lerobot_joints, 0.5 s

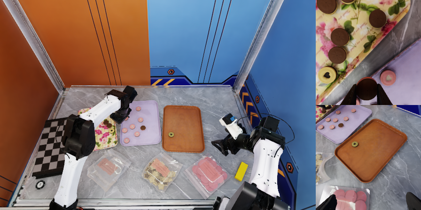R joints -32 71 58 -60 -47 -66, 271 -331 192, 57 51 -64, 66 -76 -1, 93. L joints -25 135 118 -65 -20 -81, 468 151 56, 26 26 -93, 83 -55 7, 28. Camera -128 -62 881, 64 0 -77, 0 -100 -1
{"right_j1.pos": -32.2, "right_j2.pos": 71.2, "right_j3.pos": 58.5, "right_j4.pos": -60.4, "right_j5.pos": -47.1, "right_j6.pos": -65.8, "right_grip.pos": 99, "left_j1.pos": -24.9, "left_j2.pos": 135.1, "left_j3.pos": 117.9, "left_j4.pos": -65.4, "left_j5.pos": -19.6, "left_j6.pos": -80.7, "left_grip.pos": 30}

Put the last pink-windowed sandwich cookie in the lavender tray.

{"right_j1.pos": -32.2, "right_j2.pos": 71.2, "right_j3.pos": 58.5, "right_j4.pos": -60.4, "right_j5.pos": -47.1, "right_j6.pos": -65.8, "right_grip.pos": 100, "left_j1.pos": -43.2, "left_j2.pos": 132.1, "left_j3.pos": 110.1, "left_j4.pos": -58.8, "left_j5.pos": -19.7, "left_j6.pos": -81.2, "left_grip.pos": 28}
